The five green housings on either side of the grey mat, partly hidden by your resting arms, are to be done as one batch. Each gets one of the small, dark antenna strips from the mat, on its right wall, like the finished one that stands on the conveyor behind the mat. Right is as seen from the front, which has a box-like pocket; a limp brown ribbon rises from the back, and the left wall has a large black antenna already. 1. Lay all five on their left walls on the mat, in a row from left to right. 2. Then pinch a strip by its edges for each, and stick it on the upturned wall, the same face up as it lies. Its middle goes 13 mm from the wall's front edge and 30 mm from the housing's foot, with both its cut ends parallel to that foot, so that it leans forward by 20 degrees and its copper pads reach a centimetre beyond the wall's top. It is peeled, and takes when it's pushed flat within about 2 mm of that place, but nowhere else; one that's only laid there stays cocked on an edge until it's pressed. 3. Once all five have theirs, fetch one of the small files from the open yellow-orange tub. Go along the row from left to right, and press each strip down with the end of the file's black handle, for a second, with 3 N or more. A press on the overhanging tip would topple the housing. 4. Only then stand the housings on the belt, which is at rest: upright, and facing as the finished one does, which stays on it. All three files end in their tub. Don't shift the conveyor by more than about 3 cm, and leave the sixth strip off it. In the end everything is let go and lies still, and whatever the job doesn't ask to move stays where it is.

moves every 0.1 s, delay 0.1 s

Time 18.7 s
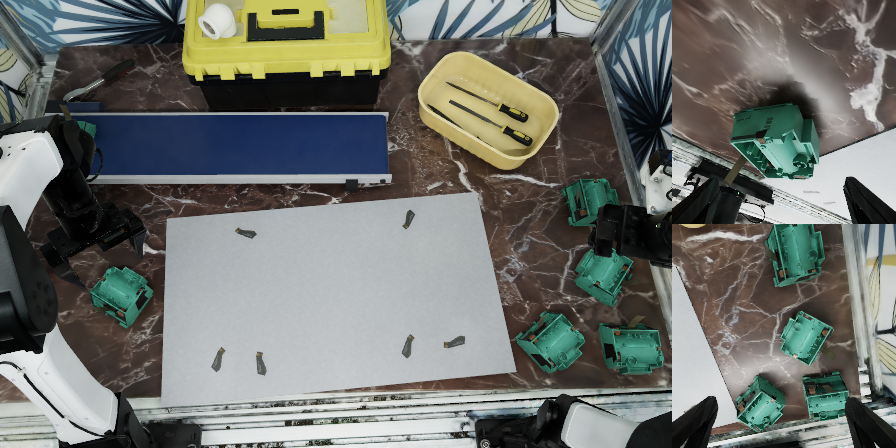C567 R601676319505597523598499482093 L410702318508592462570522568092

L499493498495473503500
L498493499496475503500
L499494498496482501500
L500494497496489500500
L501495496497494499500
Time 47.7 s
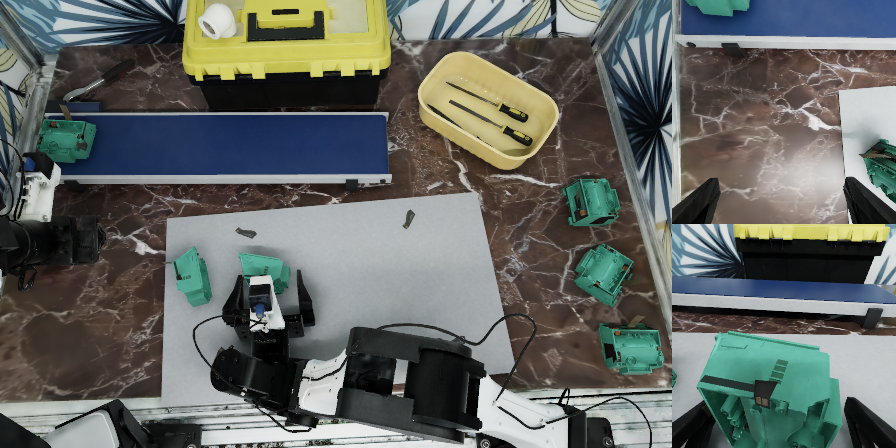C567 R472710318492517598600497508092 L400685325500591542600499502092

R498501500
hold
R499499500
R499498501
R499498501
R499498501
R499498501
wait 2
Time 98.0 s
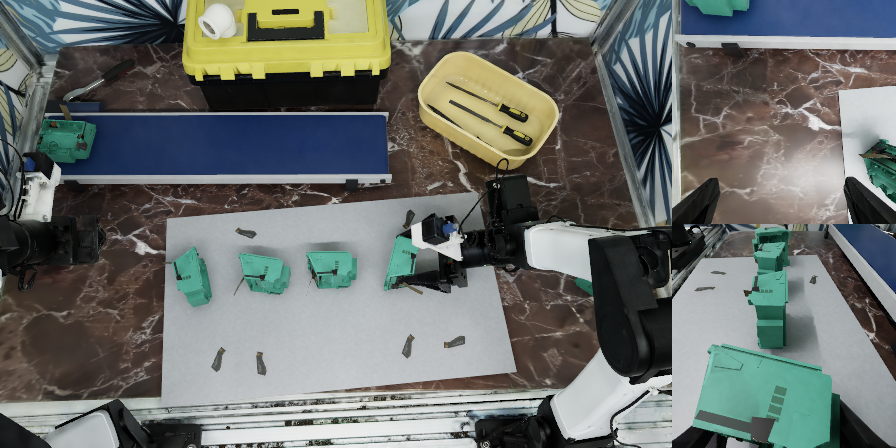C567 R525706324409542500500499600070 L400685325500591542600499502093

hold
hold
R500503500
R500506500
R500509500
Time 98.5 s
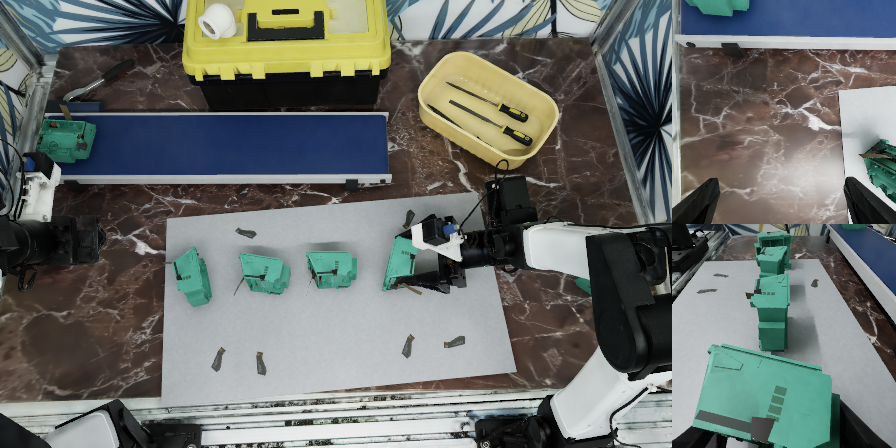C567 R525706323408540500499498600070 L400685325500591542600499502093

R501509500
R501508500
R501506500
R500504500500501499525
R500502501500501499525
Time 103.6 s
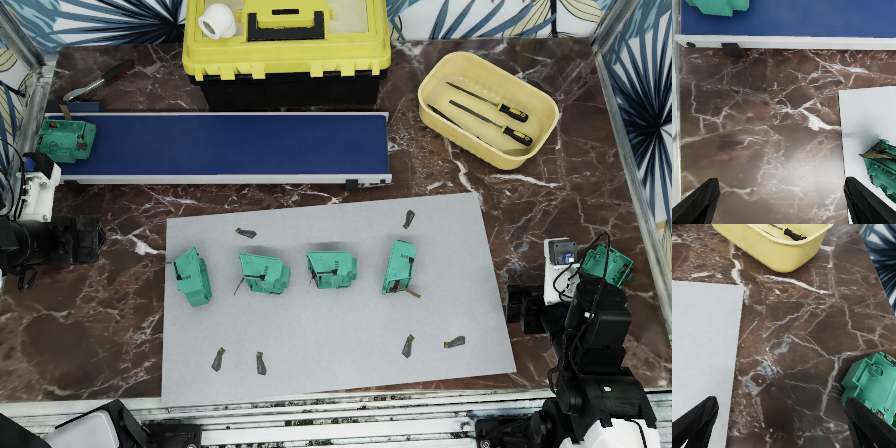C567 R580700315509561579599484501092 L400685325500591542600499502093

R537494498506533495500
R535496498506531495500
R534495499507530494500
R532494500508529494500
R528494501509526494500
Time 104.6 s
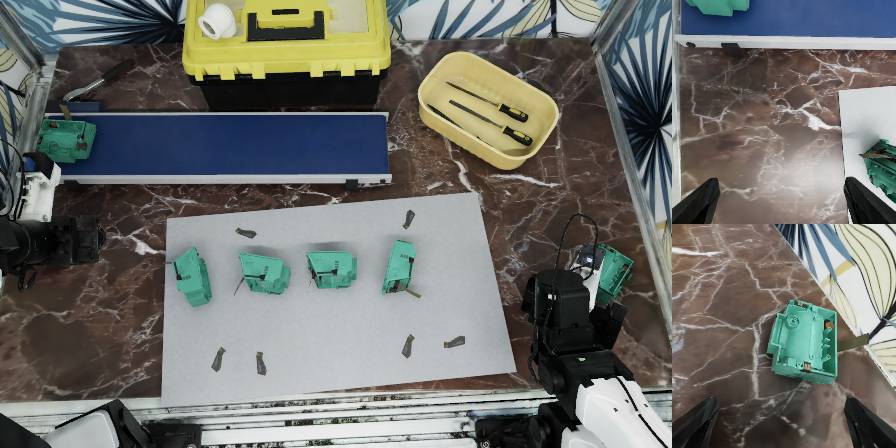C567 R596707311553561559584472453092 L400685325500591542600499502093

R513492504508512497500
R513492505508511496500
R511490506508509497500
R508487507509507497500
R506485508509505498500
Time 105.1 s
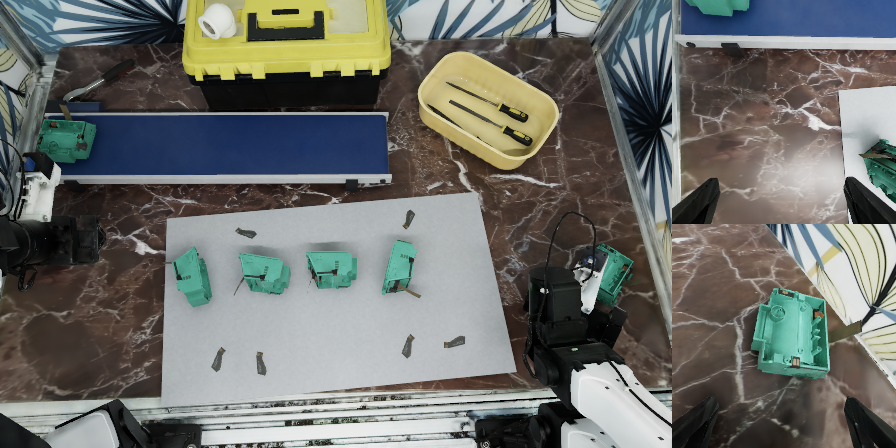C567 R599710310560561553579469446092 L400685325500591542600499502093

R506485508509504498500
R506486507508504498500
R505486508508503498500
R504488506506503498500
R503491505504502498500
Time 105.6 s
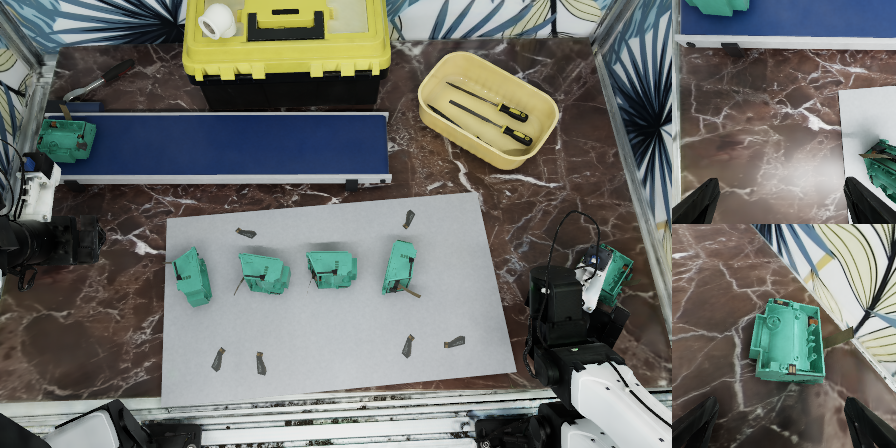C567 R599708311561558554577471444092 L400685325500591542600499502093

R502494503503502499500
R501496503
R500498502
hold
hold
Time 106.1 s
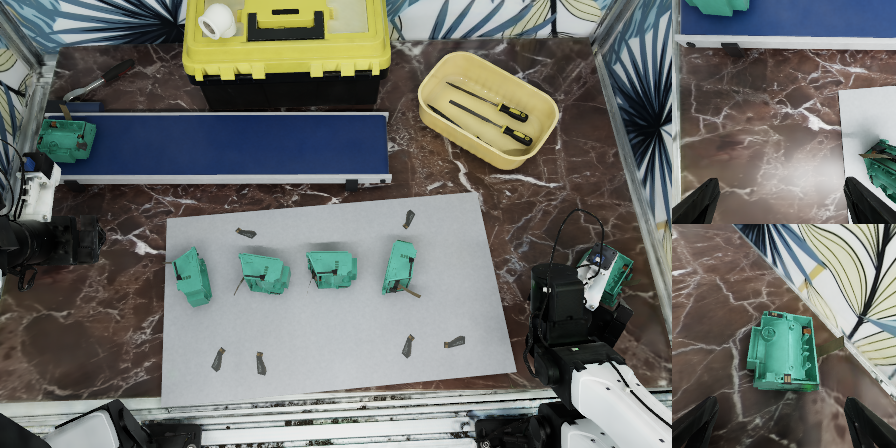C567 R600706312563555555576472441092 L400685325500591542600499502093

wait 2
R506502513501499500500
R513503526504498500500
R519511530503498500500
R518515529502496501500
R510506524504495501500
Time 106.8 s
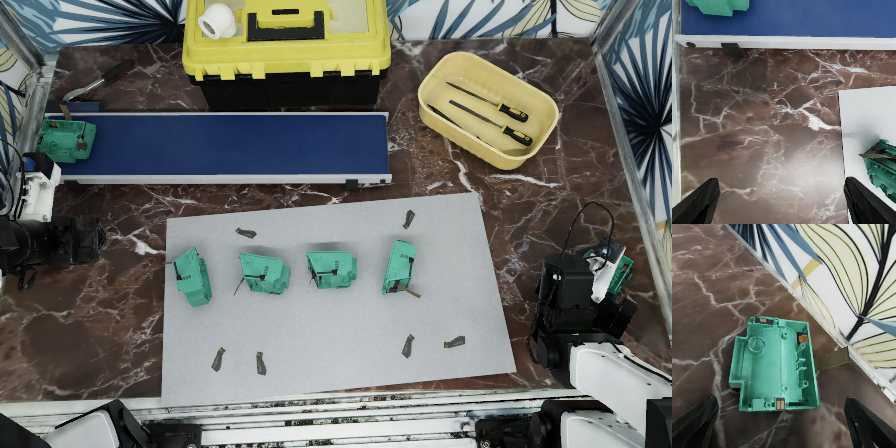C567 R606711315566557549572470438092 L400685325500591542600499502093

R505499522506494501495
R502499517504494501495
R501504511501495501491
R500505507500496501494
R498503505500496501493
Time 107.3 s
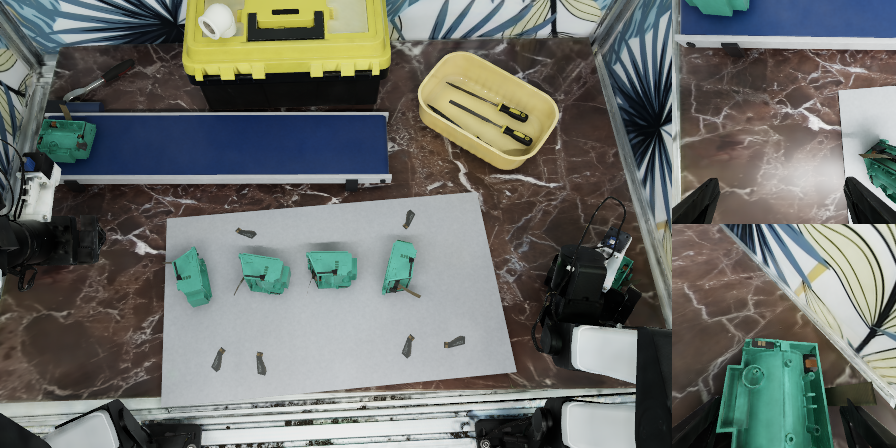C567 R610713320565556551573472438085 L400685325500591542600499502093

R498502504500497501500
R497502503500497501493
R497503503499497501495
R497504501499497501493
R497504501499497501495
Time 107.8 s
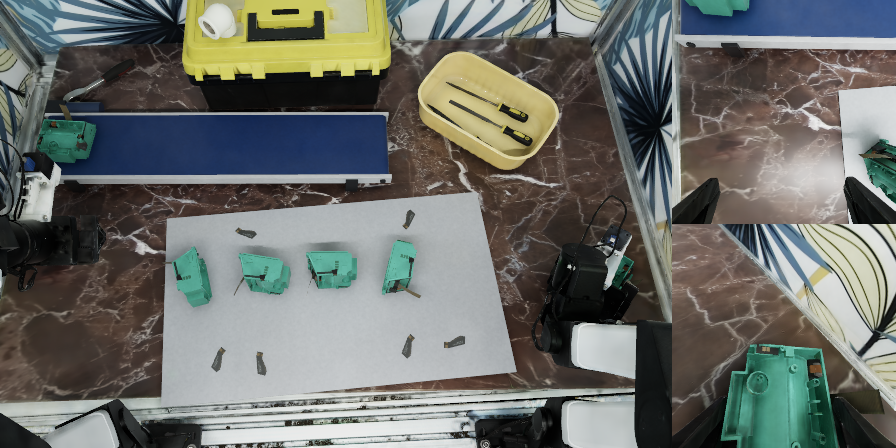C567 R610713321565555553574472438074 L400685325500591542600499502093

R498504501499497501493
R499504499499498501495
R499503499499498501487
R498503498499499501487
R498503498499499501488
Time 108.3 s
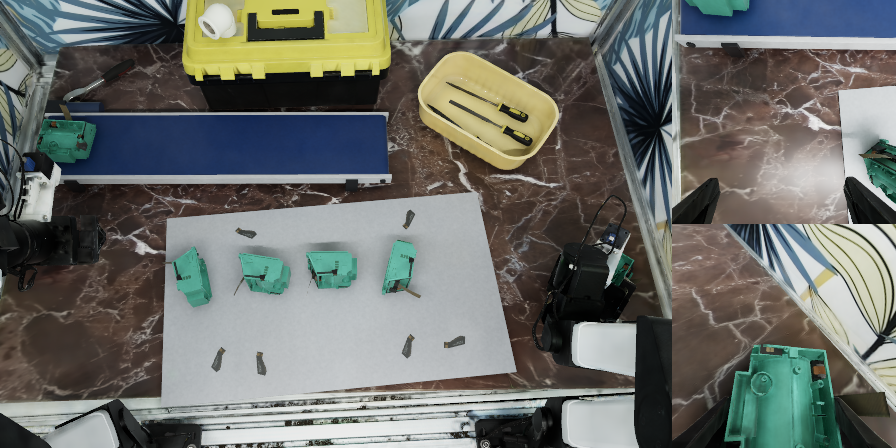C567 R610713322564555554575472440070 L400685325500591542600499502093

R498503497
R499503497
R499488497
R498472497
R499474497
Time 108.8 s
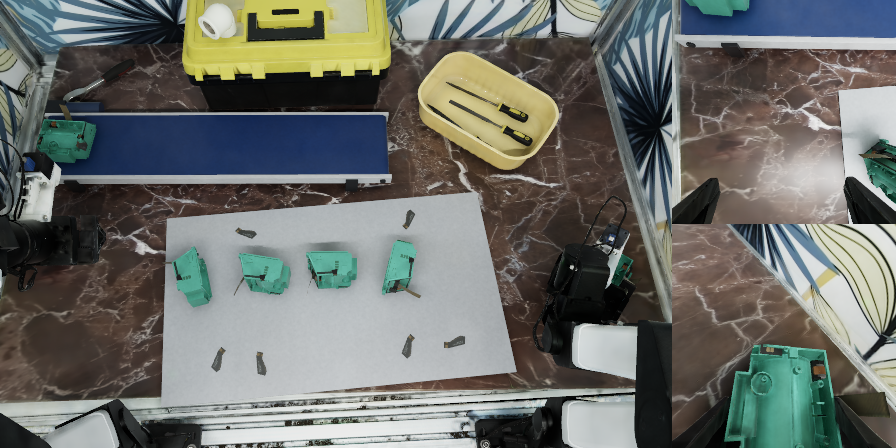C567 R609712321562556555576473441070 L400685325500591542600499502093

R501481500
R502497499497502500490
R501500499497502499490
R502495502
R503492504502502498490
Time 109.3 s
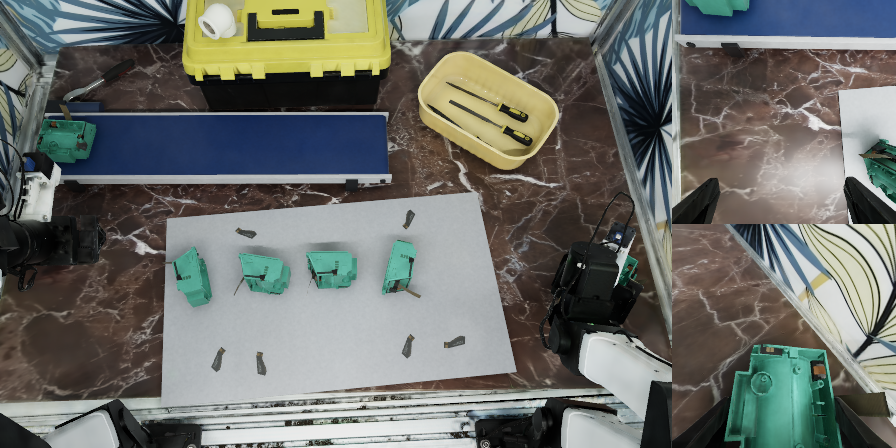C567 R609708320562558553576472442070 L400685325500591542600499502093

R503490505503502498490
R503491505503502498490
R503493503502502499490
R502496501
R501498500
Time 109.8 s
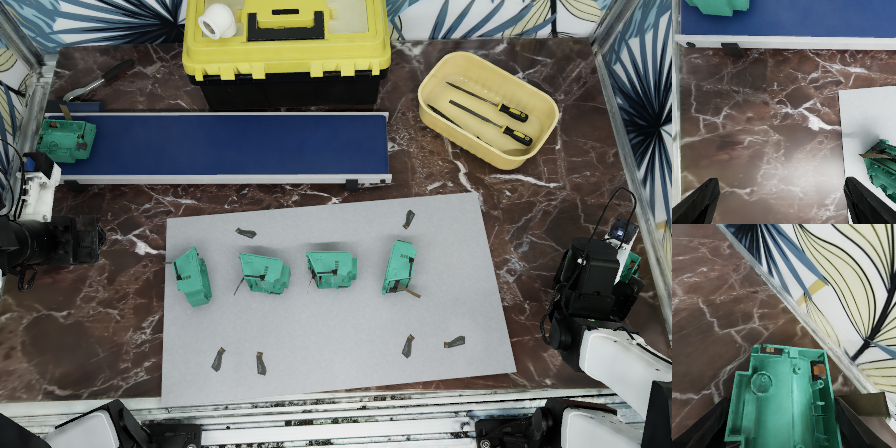C567 R609707321563557553575472440070 L400685325500591542600499502093

hold
hold
hold
hold
hold
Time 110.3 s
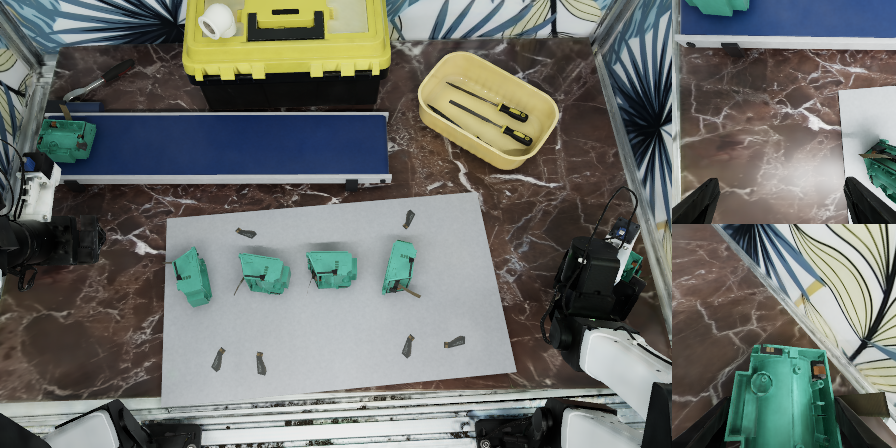C567 R610706321564556553575472440070 L400685325500591542600499502093

hold
R493502494495502505490
R486503487489505511490
R479501489486507516490
R476502488484508519490
R472508486481509521490
R469512484480509523490
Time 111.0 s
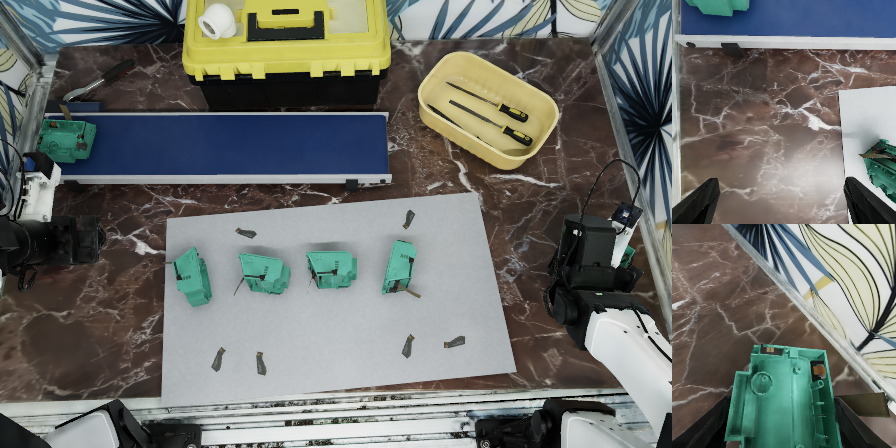C567 R604701323558567547575479438070 L400685325500591542600499502093

R466515483478508525490
R466514483479509525490
R465513484479509525490
R463513484479508525490
R463512484478508526490
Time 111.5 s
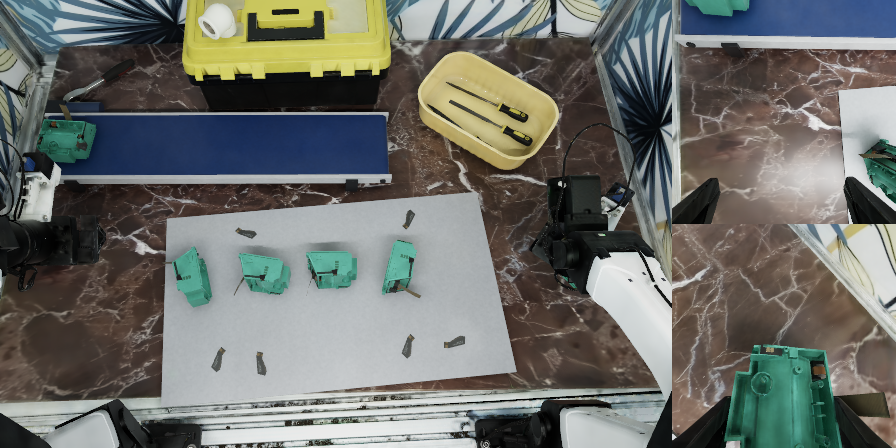C567 R593700325541586529574487434070 L400685325500591542600499502093

R462511484478508526490
R462510484478508526490
R462509484479508526490
R461508482478508526490
R461507483478508526490
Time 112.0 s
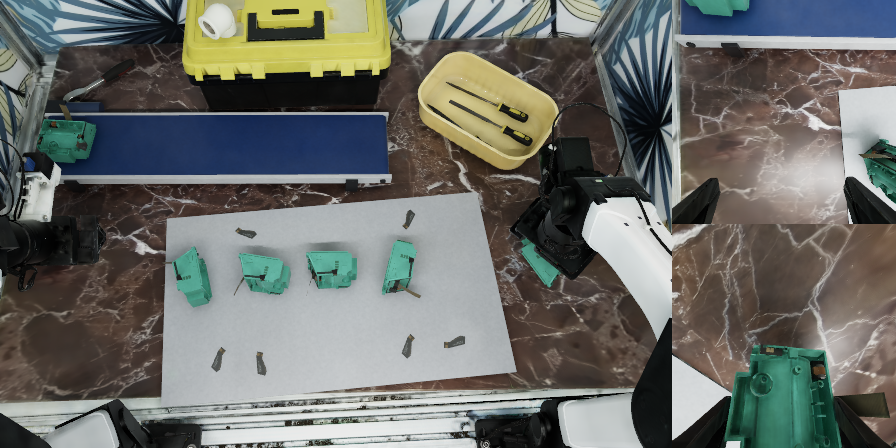C567 R581700326517598510570495429070 L400685325500591542600499502093

R461505484478508526490
R461504483478508527490
R461503483478508527490
R461502483477508527490
R462502484477509526490
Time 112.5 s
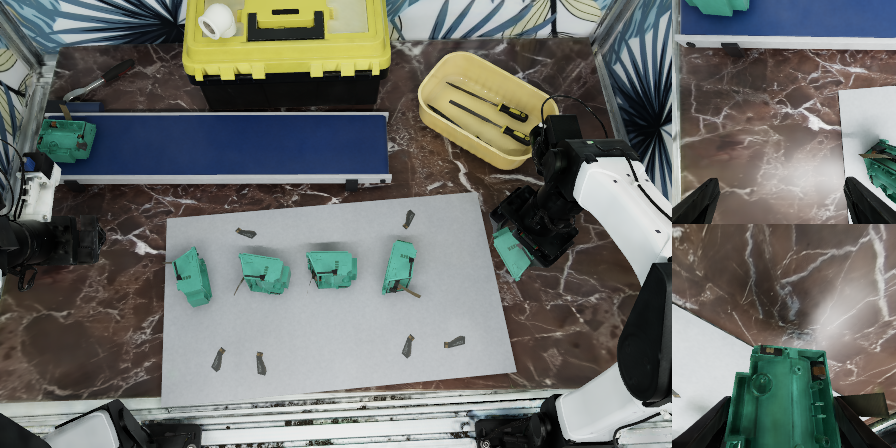C567 R569701328491599493565501424070 L400685325500591542600499502093

R464501485478509526490
R473500483481507520490
R475500484483506519490
R477500485483506517490
R477501487484506517490
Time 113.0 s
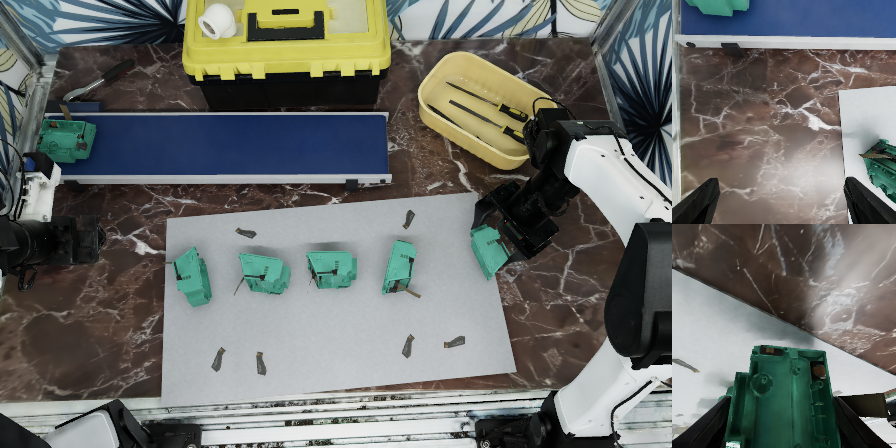C567 R560702329470593481560503420070 L400685325500591542600499502093

R481503486484505515490
R484504484486504512490
R487505484486504511490
R488506484487504510490
R489507485487504510490
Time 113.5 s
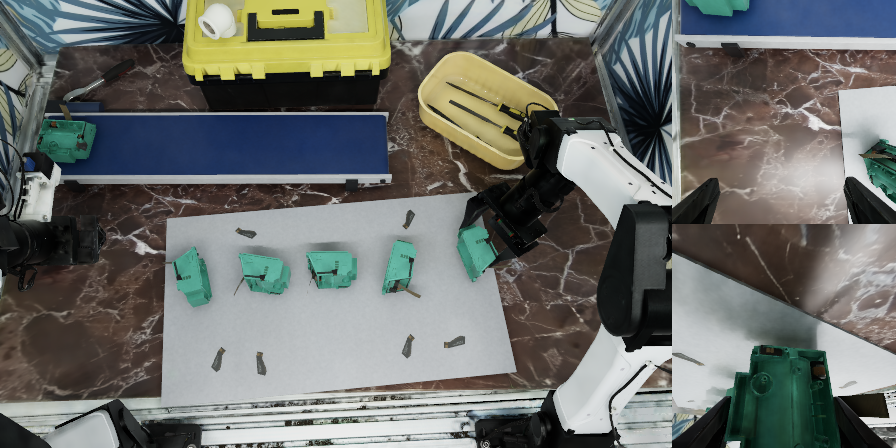C567 R556704329460588476557503418070 L400685325500591542600499502093

R490506485488503509490
R491504486489503508490
R493502486490502507490
R494501486491502506490
R494501487491502506490
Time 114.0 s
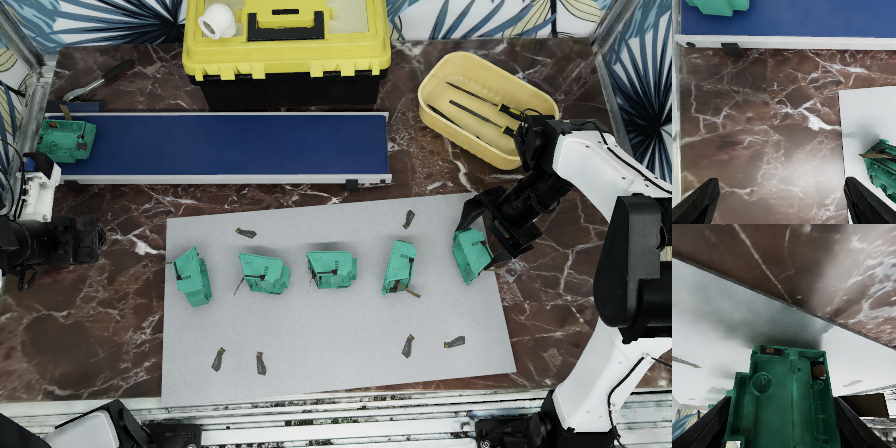C567 R554705328457586473556502417070 L400685325500591542600499502093

R494501487491502506490
R494500487491502506490
R495500487492502505490
R497499488493501503490
R498498491495501502490
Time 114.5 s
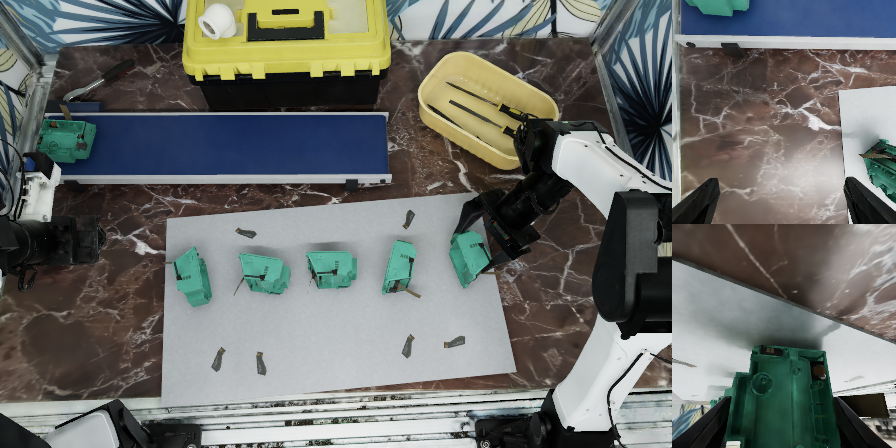C567 R553706327454583470554500416070 L400685325500591542600499502093

R499500493496500501490
R500501495
R500501497
hold
hold
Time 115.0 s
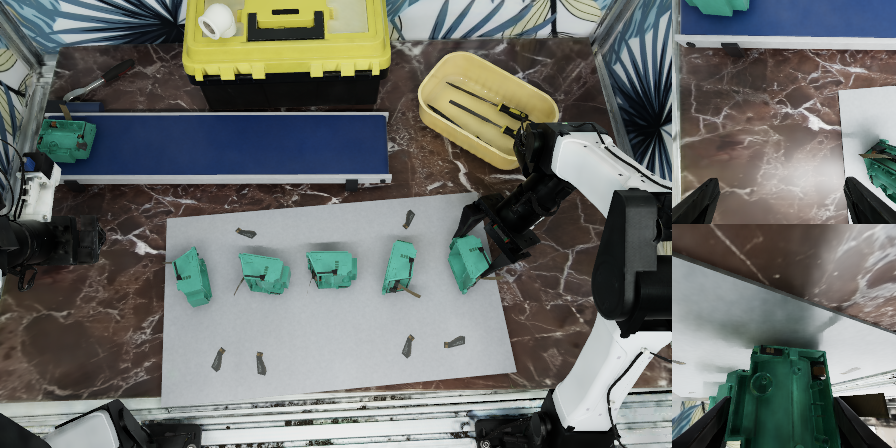C567 R553705325452581467554497416070 L400685325500591542600499502093

hold
R501503501502499499490
R501506502
R501507503
R501508505503500499490
R501509505503500499490
R501509504
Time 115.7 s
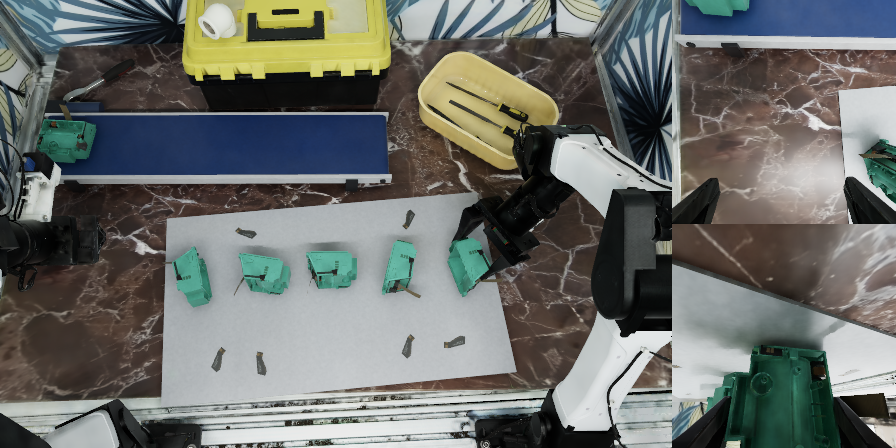C567 R553707324452581466554497416070 L400685325500591542600499502093

R501509504
R501507505502500499524
R501506505502500499524
R501505505502499499518
R501504505503499499500
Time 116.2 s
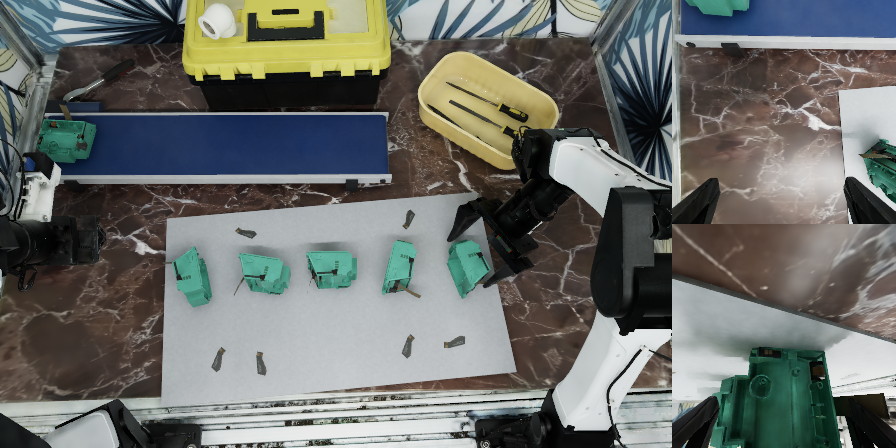C567 R553708324452581466554496416092 L400685325500591542600499502093

R501504506503500499500
R501503505503500499500
R501502503
R501502501
hold
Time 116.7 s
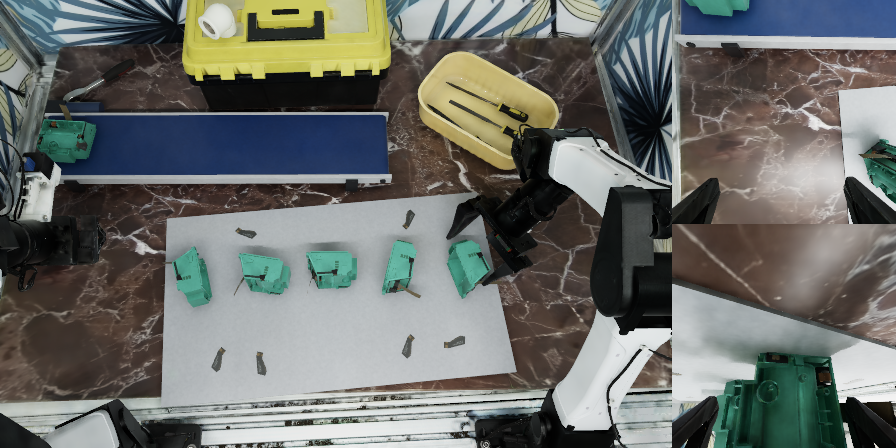C567 R553709325452582468554498416092 L400685325500591542600499502093

hold
hold
hold
R504493499498499500500 L509500501500508501484
R507486498497499500500 L517500502500516502484
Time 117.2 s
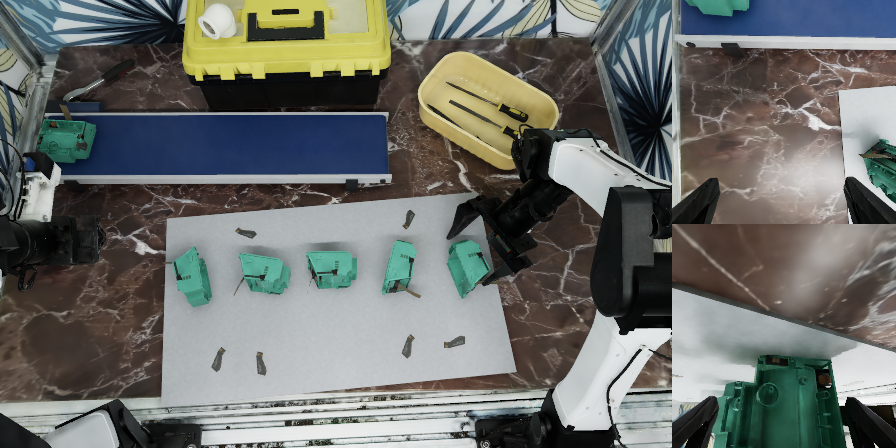C567 R553709325452582468554498416092 L400685325500591542600499502089

R511479501498498499500 L525500504499524502475
R515475505500497499500 L530500504498528502484
R520473508504494497500 L531500505498529501475
R524472509508491496500 L531499505498529501483
R525475505512487493500 L531499505499528501475
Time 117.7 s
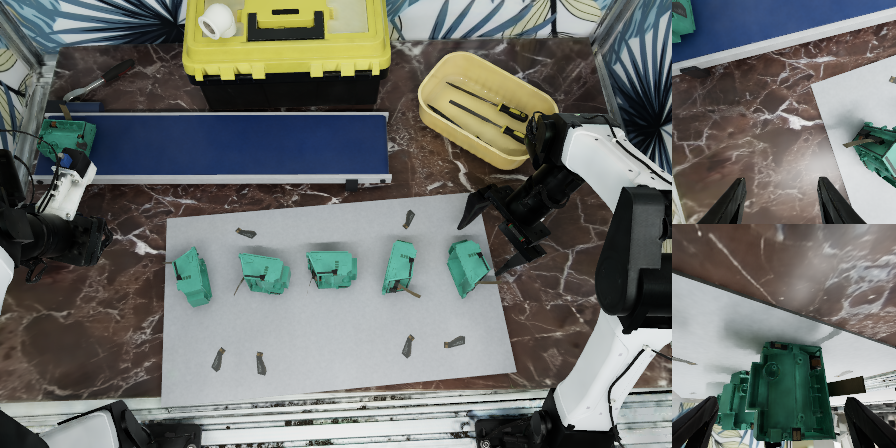C567 R559703329456584469557499418092 L410685328509592539596503471046

R524477501515484492500 L531499504499528501484
R523478499518482491500 L530499504498528501491
R523479499519481490500 L529498504498528501500
R524483499519481489500 L530499504498527500500
R524486502520481489500 L530499502498527500500
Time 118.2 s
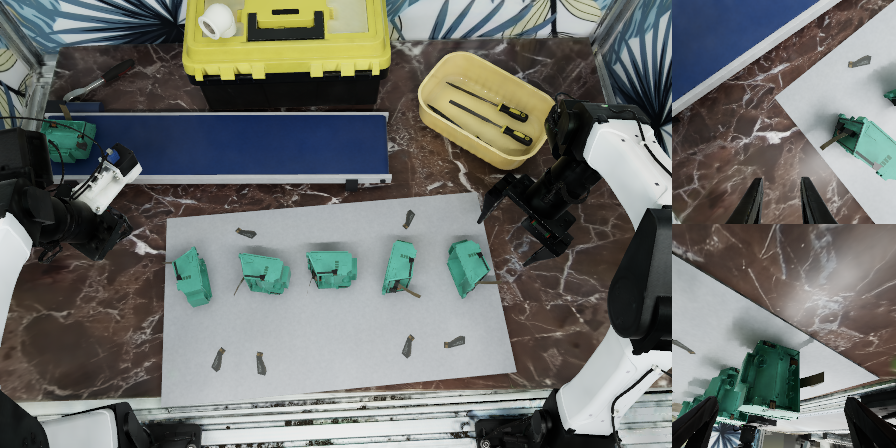C567 R566697328470593478572507431092 L420685331519593533581505441030

R525487504521481489500 L531500501497528500500
R525486505522481489500 L530499501497528500500
R525485507523480489500 L530500501497528500500
R525484508523480489500 L530500500497527500500
R524484509524480489500 L530500499497527500500
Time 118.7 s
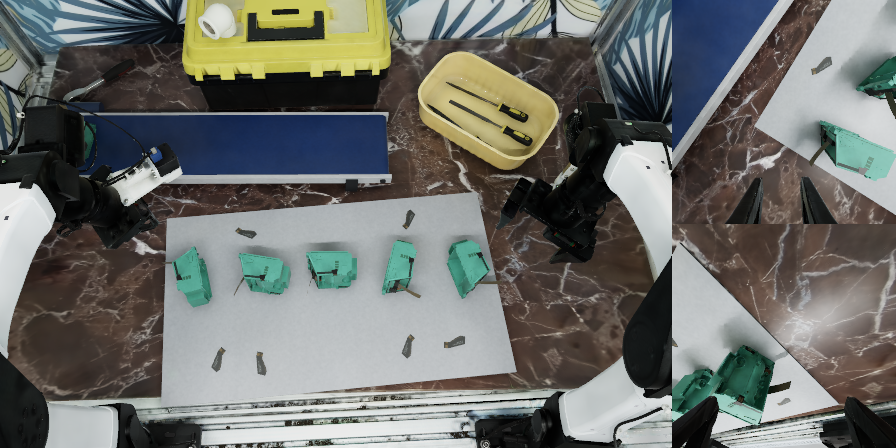C567 R573694327482598492585511448092 L429685334525593525559506420030

R524485509524480488500 L530501499497527500500
R524484510524479488500 L529502500497528500500
R524483512524479488500 L529504500497528500500
R523482512524480488500 L529507500497528500500
R522483511523480488500 L529510499496527500500
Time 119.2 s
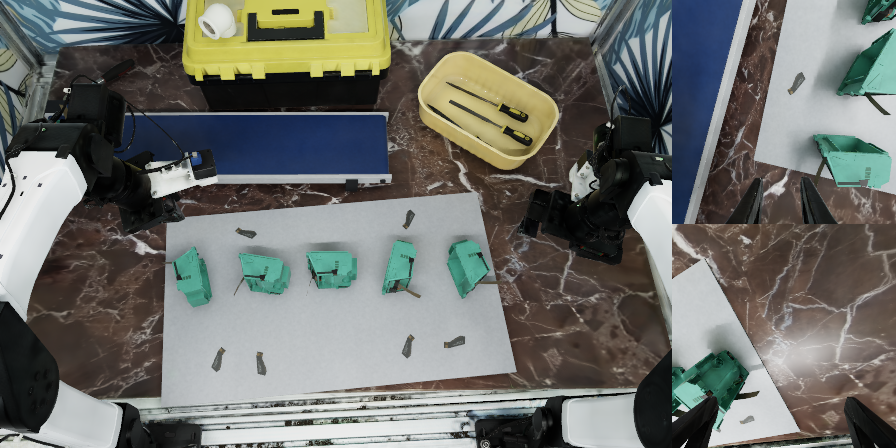C567 R582690326493599514596511473092 L441686338530594514526506404030

R522482510523481488500 L529515499496527500500
R522481511523481488500 L529518499496527501500
R523481510523482488500 L529524499496526501500
R522481509523483489500 L528528499496526501500
R515484511518487492500 L525532499496524501500
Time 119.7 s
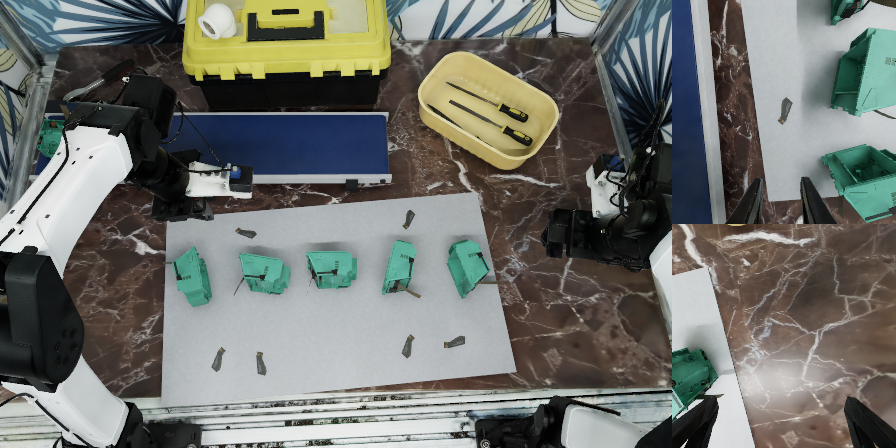C567 R590688324499595531600504491092 L451692340530595503496504400030

R507486513514490495500 L521532500497520500500
R501487515510493497500 L517528501498517500500
R500489513508495498500 L512518501499512500500
R499490511507496499500 L509515501499509500500
R500490511507497499500 L507514500499507500500
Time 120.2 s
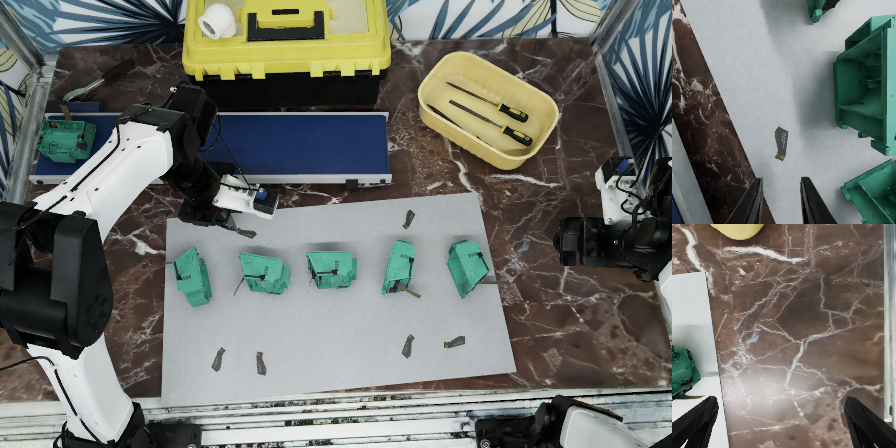C567 R593686324501592538600499499092 L457703340529596494475501403030

R500491509507498500500 L506516499498506500500
R499492507505499500500 L505517497498505501500
R499494504503500500500 L505515496498504501500
R500498502 L504514495497504501500
L503516494496504501500
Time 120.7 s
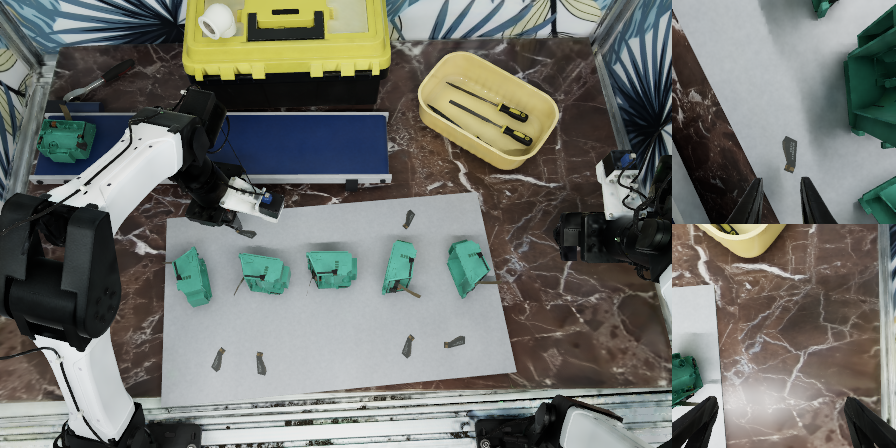C567 R593684327500590544600499502092 L459707342529596494469503405030

L502517492495504501500
L502515492496503501500
L502511492496502501500
L501509492496502501500
L500508491496501501500
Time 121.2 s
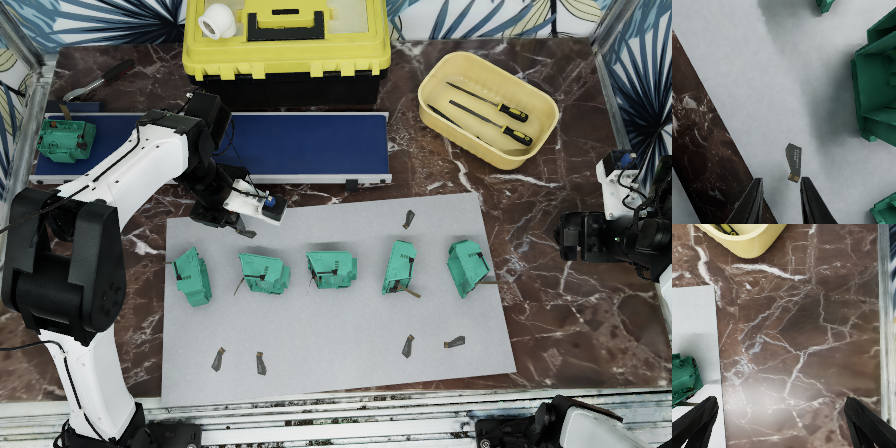C567 R593684327500590544600499502092 L460710342529596493467503406030

L500508491496501501500
L500508491495501501500
L500508490495501501500
L499507491495501501500
L499505492496501501500
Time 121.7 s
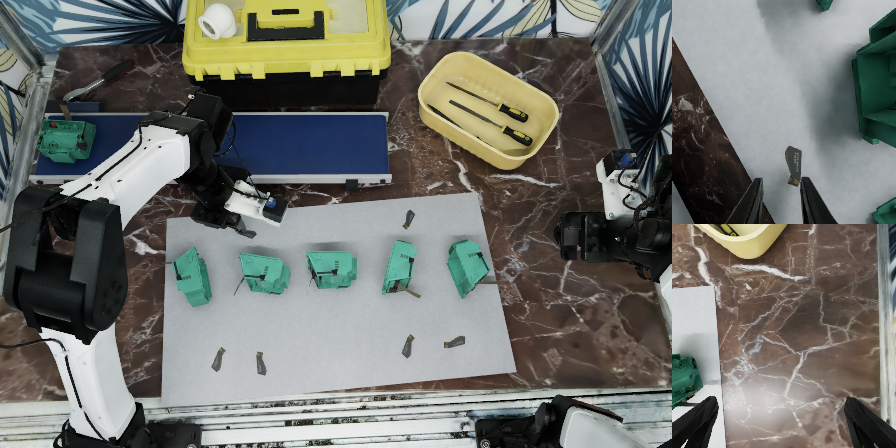C567 R593684327500590544600499502092 L460711342528596492466502406030

L499502494
L499500495
L500500496
L500500498
hold
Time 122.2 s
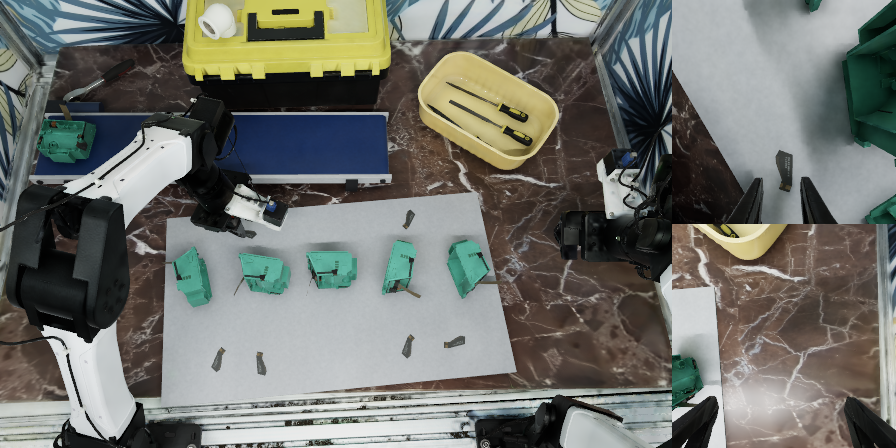C567 R593684327500590544600499501092 L460712340528595489466499406030

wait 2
L503503500
L506506500501501500500
L506506500
L505508502
L502509504
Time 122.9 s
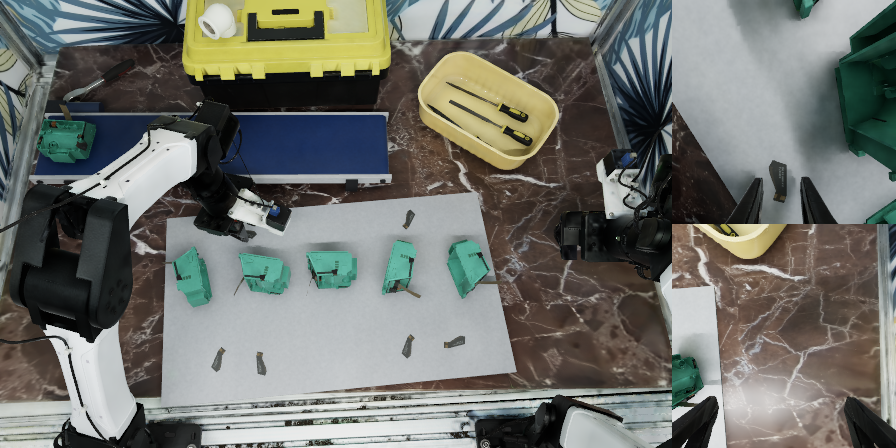C567 R593684327500590544600499501092 L461713338527595487464498407030

L501509505
L501509506
L501508507
L501508506
L500506505
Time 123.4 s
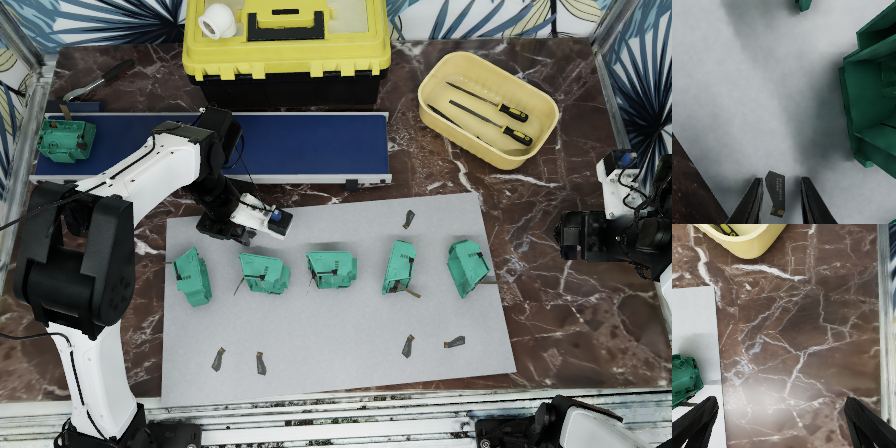C567 R593684327500590544600499501092 L462716338527595487464497407030

L500503506
L501503506
L501502506
L501502506
L501502506
L500503506
L500502506
L500502505
L500502504
L500502504501499500480
L500502504501499500480
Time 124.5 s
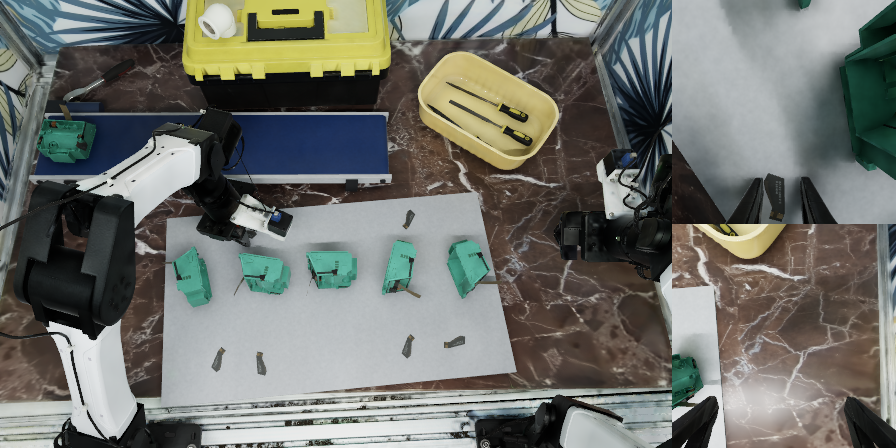C567 R593684327500590544600499501092 L462716338527595488464498407025

L499502502501499500490
L498502500
L498502500
L498502500
L503493501500500498500
L507485503502500495500
L507482504502500495500
L506478505502500495500
L506478505502500495500
L506478505502500495500
L506480503502500496500
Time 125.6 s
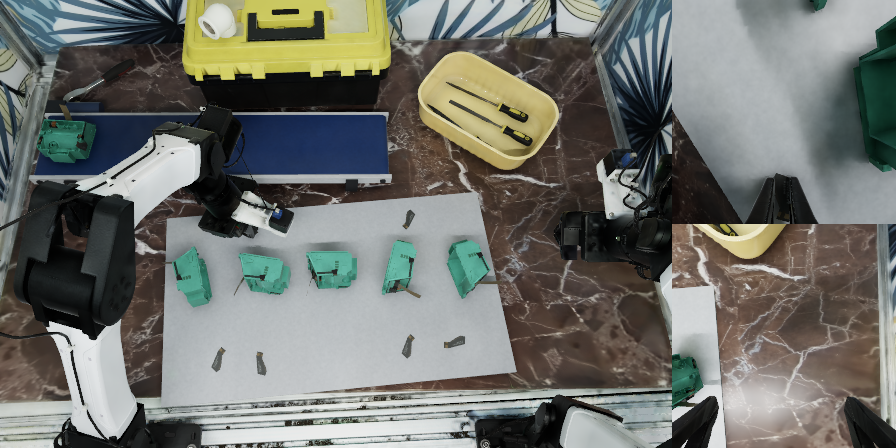C567 R593684327500590544600499501092 L463716340529595490464501407013

L505481502502500496500
L505481502502500496500
L504481502502500496500
L504482502502500497500
L503485502
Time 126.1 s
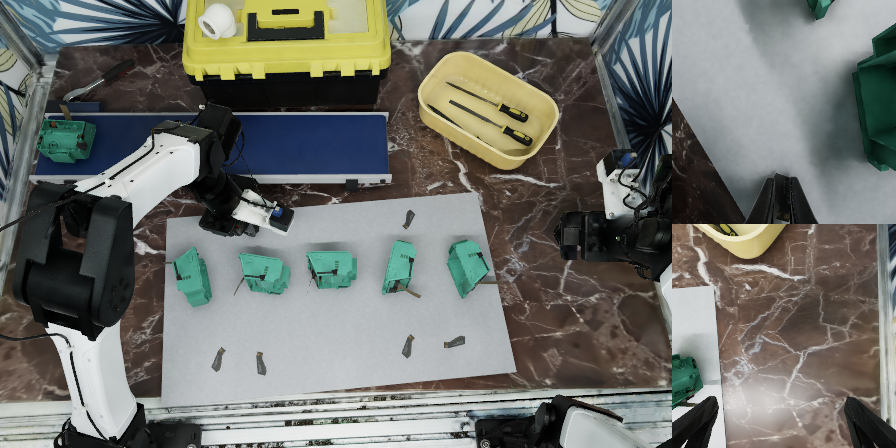C567 R593684327500590544600499501092 L463714340531595490464502407013

L502492501
hold
L500502498
L499502499
L499502500
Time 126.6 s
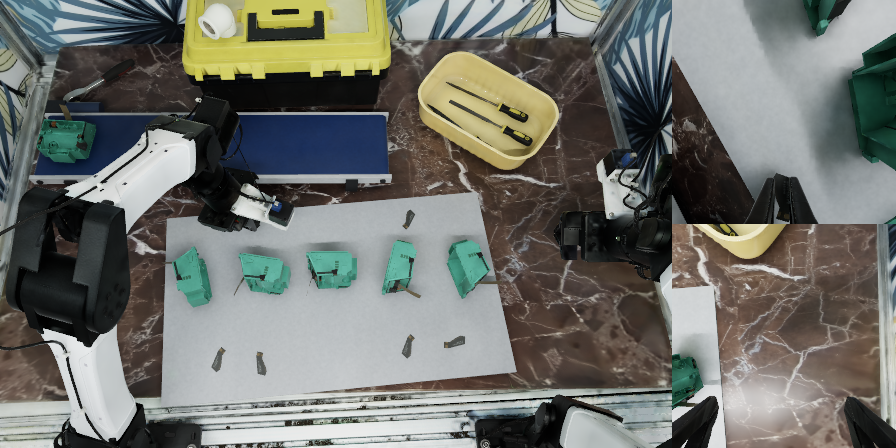C567 R593684327500590544600499501092 L464711341532594492464504407013

L499502500
L500502500
L500502500
L500502500
L499502500
L499502500
L499502500
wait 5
L494483493498492501500
L489465485496483502500
L483451479497476502500
L479443478499472501500
L476455477499471501500
L475472476498470502500
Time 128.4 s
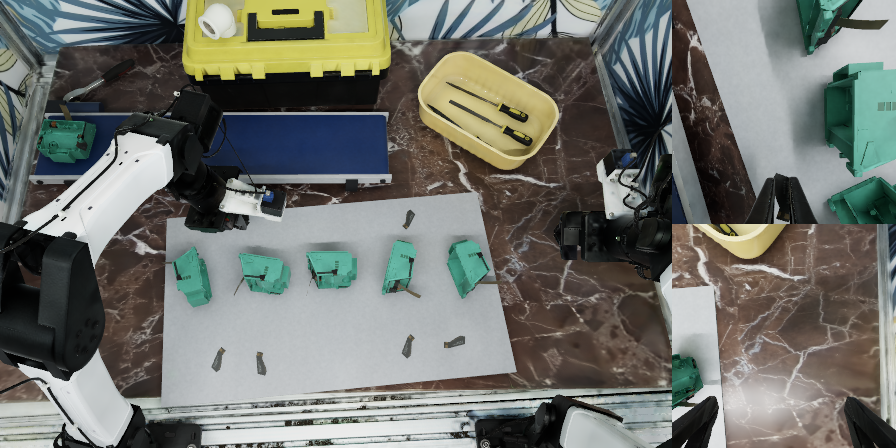C567 R593684327500590544600499501092 L461697336534594499484504401013

L475489474496471502500
L475496475496471503500
L476497478498471502500
L477497481500471502500
L477497483501471502500
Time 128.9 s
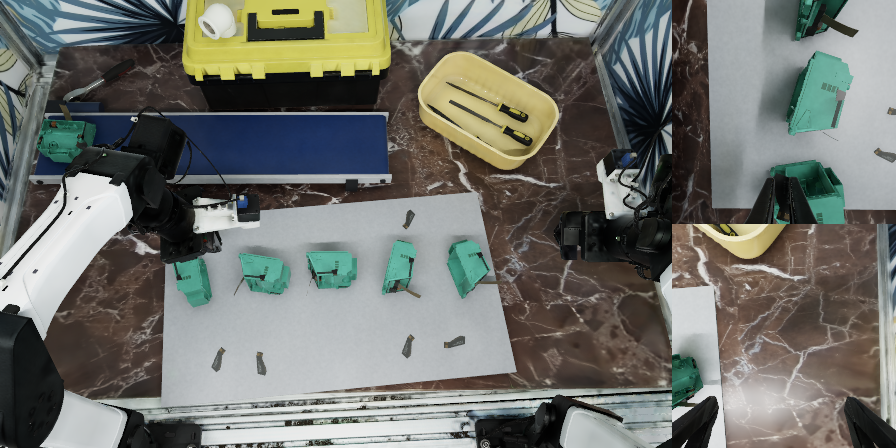C567 R593684327500590544600499501092 L452692323531595504518498402013

L478497485502472502500
L484497493503480502500
L485498495503481502500
L485499496503483501500
L484500494503483501500
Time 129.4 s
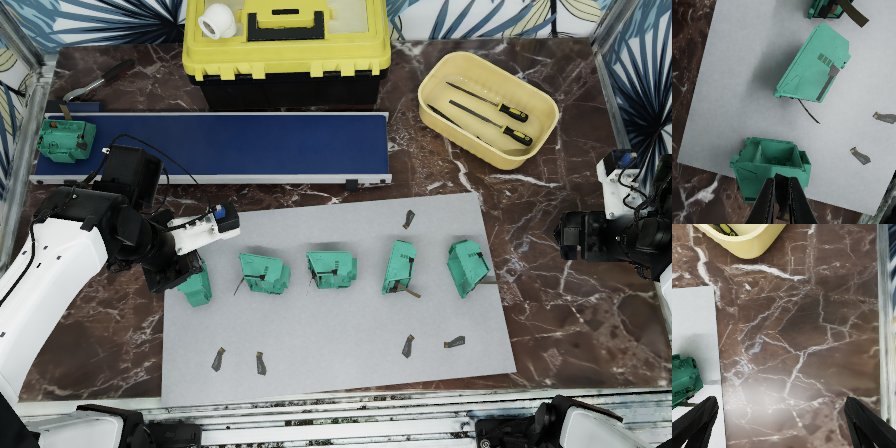C567 R593684327500590544600499501092 L446692315527596510545497411013

L487501496503487501500
L491503499503490502500
L493506501503493502500
L493507502503493502500
L493505503504494501500
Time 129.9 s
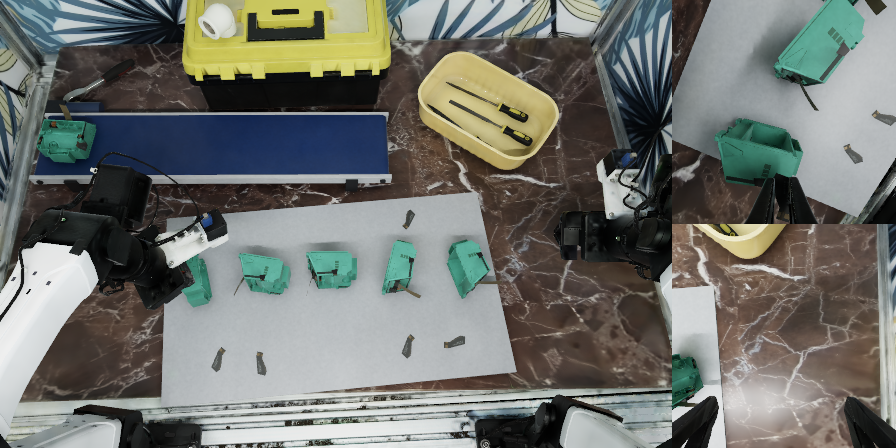C567 R593684327500590544600499501092 L443694311525596512555496417013

L493504503504494501500
L494502505504495501500
L496500506504497501500
L496499507505498501500
L496498507505498501500
